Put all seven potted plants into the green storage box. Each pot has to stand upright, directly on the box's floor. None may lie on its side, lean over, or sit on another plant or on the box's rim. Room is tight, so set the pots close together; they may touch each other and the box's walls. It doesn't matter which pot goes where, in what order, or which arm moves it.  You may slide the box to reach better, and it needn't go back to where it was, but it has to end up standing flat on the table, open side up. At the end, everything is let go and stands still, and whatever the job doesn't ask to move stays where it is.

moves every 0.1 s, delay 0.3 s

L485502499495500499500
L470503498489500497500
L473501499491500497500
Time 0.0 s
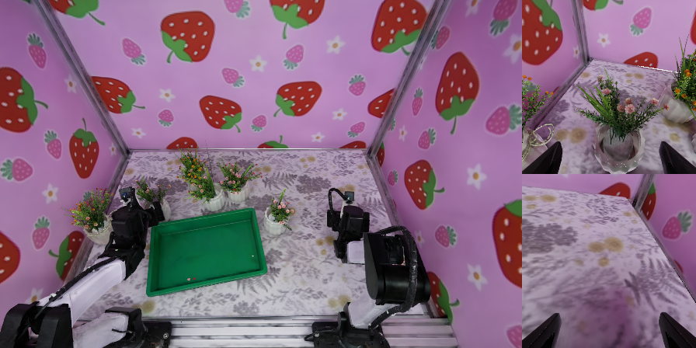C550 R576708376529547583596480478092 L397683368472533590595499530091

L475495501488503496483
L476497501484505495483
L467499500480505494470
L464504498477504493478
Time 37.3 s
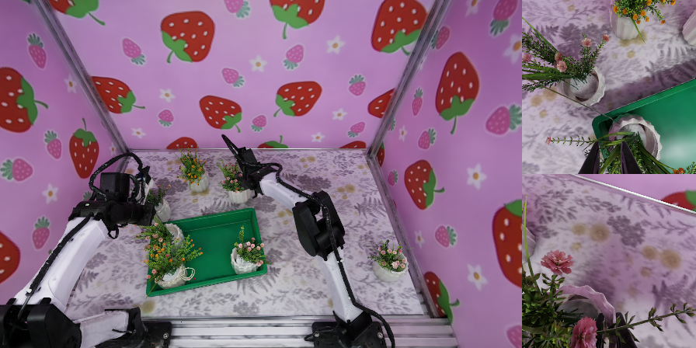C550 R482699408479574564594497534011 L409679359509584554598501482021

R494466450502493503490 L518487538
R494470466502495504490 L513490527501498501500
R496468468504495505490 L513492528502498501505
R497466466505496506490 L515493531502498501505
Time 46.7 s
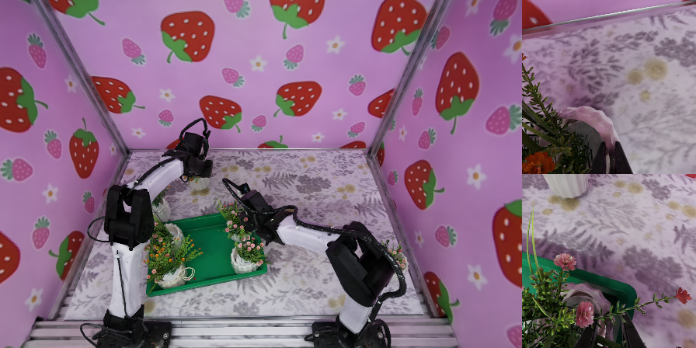C550 R485697368468570563588498547022 L440700418511583554598500481009

R537500486495509499500 L507459470503509501492
R544498483494511500500 L509455460504511501492
R535492488497509501500 L508457467505509500492
R535491489497510501500 L512462466506511500492
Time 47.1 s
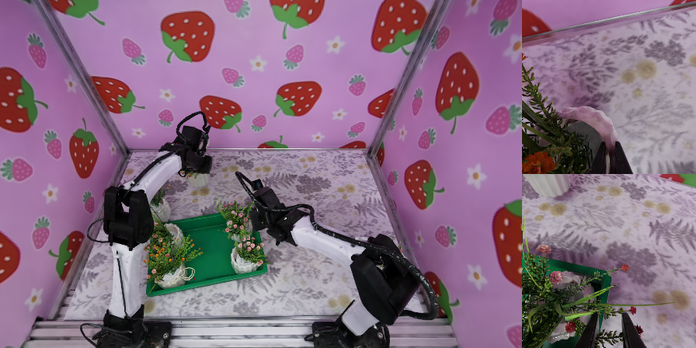C550 R495692365472572564592500540022 L441694416513584552597499477009

R537495488496511501500 L514470463505512500492
R544497485494513500500 L514478456503514500492
R536497487496511500500 L512478466504512500492
R536496486496511500500 L513475466505512499492
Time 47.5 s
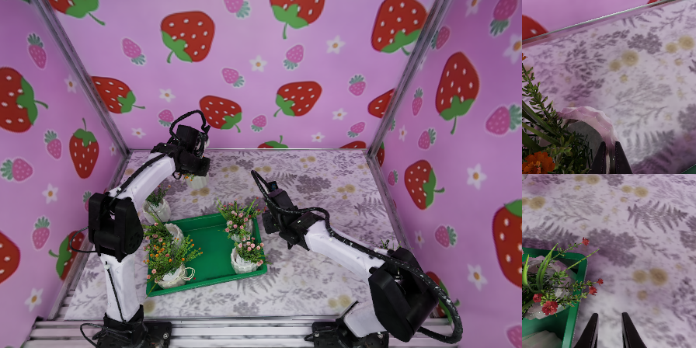C550 R506691362478574564595502530022 L443686406517584551595500469009

R537498485495512500500 L513475464506513499492
R544499483494514500500 L514478456505514499492
R536498486495511500500 L513478465506512499492
R535499485494511500504 L514478466506513498492
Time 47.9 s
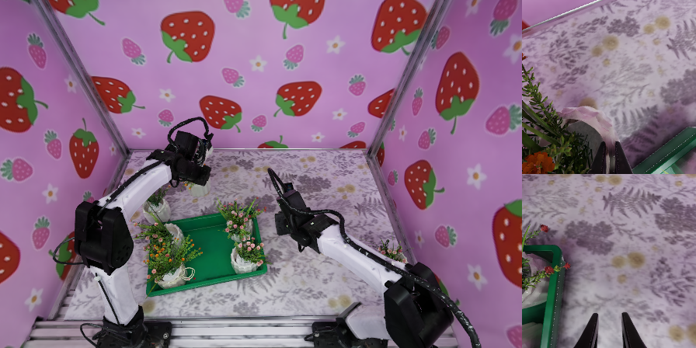C550 R517690359486577563598503518022 L446684395522585548591499459009

R536500484494512500500 L514481464505513499492
R541500482493513500500 L514484457504514499492
R533500483494510501500 L513484464504512499492
R532500483494510501500 L512485462504512498492
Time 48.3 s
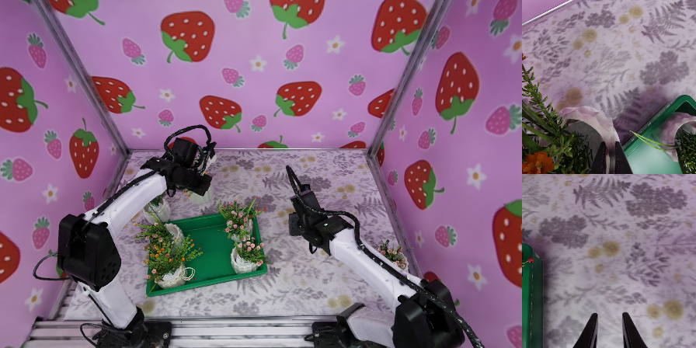C550 R529690356494579561600504505024 L450680383528584546586499448009

R533502481493510501500 L512487460504511499492
R538502480493512501500 L513490453503512499492
R530501482494509501500 L512488463503511499492
R530501482494509502500 L510490464503510498492
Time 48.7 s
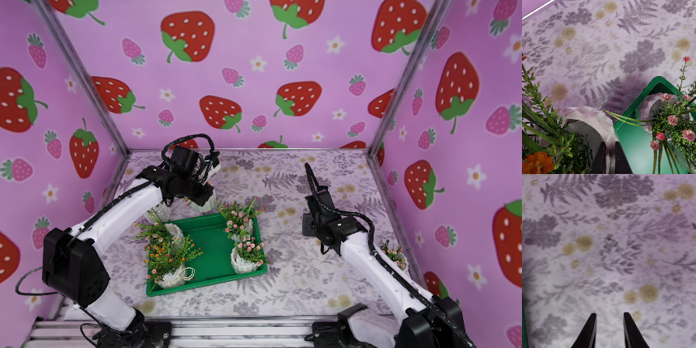C550 R541689353502582557600504491025 L454678372533584543580500439009

R532502481493510502500 L509494465503508499492
R539501479492512502500 L509499458502509499492
R527500482494507501500 L509496468503507499492
R526499483495506501500 L504499479503504499492
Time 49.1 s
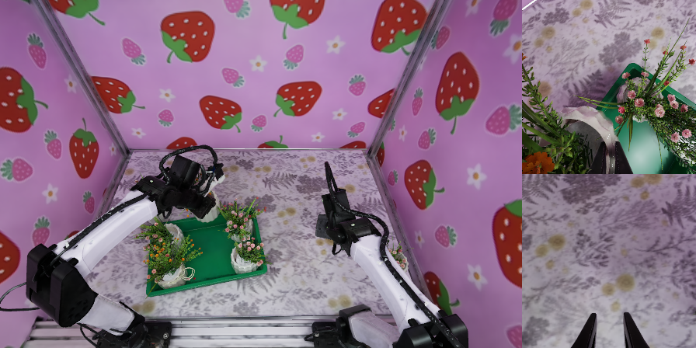C550 R552689349509585553597504477025 L458676361538584540573499432009

R528497484495506501500 L501505488503501499492
R536496482495508502500 L501512489503501499492
R526496486496505501500 L501507492503500498492
R524494488497503501500 L502498498505500497492
